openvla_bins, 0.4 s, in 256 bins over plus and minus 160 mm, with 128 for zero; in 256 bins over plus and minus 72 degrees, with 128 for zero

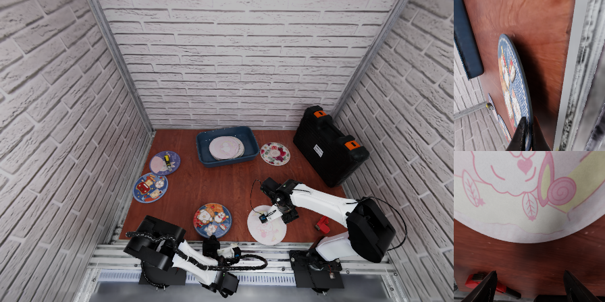R 265 279 839, 27 51 82, -40 -71 58, 70. L -60 375 782, 2 -24 97, -3 97 24, 7. Camera 886, 1 -63 -78

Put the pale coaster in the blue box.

125 125 129 130 127 129 187 138 77 99 146 132 130 0
